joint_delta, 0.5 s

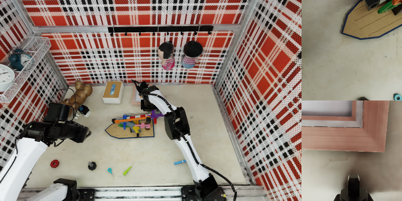R joints 29 153 140 -64 5 27, 503 -54 20, 25 3 -97, 1 -100 -3, 21. L joints -9 58 61 -64 8 14, 236 243 214, 45 -21 -87, -43 -90 0, 43. Camera -133 -64 879, 64 0 -77, -1 -100 -1

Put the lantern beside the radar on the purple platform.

R500505505499506501479 L500500500500500500499
